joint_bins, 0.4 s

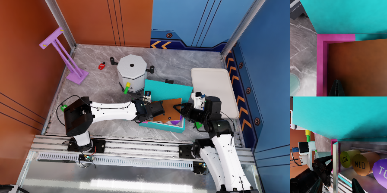R joints 7 35 31 -41 -40 44, 185 -173 174, 47 71 -52, -8 -56 -82, 40. L joints -68 101 69 -44 -24 -58, 200 -6 78, 48 -5 -88, -12 -99 -1, 0. Camera -141 -9 913, 46 1 -89, 6 -100 2

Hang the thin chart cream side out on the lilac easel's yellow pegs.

129 129 128 128 128 128 86 128 128 128 128 128 128 0
